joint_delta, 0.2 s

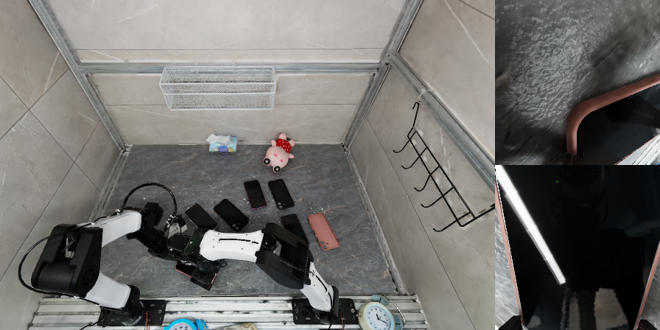R joints 73 120 88 -60 -1 5, 113 63 24, -3 -3 -100, 92 -39 -2, 72. L joints -8 89 39 -51 32 19, 168 194 18, -23 -50 -84, -32 -77 55, 2. Camera -117 -57 888, 64 -1 -77, -1 -100 0

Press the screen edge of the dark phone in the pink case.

R501531481506503501499 L471524464587438481498
